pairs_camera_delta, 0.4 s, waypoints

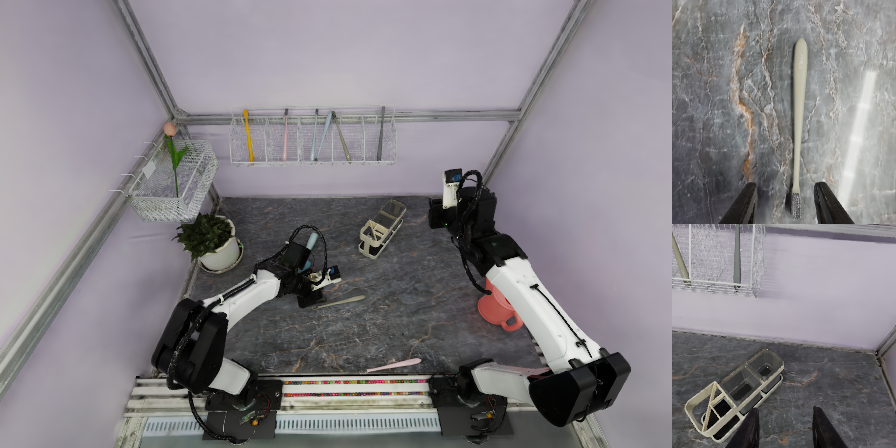R 279 -64 751, -6 -49 87, 99 -12 1, 35. L -46 221 864, 51 42 75, 27 75 -61, 39. Camera 884, 0 -63 -78

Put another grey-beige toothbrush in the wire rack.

R: position x=+86 y=+113 z=-25 rotation rx=-15.1 ry=+2.3 rz=+6.9 grip=+1 | L: position x=+6 y=+5 z=-1 rotation rx=-0.9 ry=+2.6 rz=+1.6 grip=+1
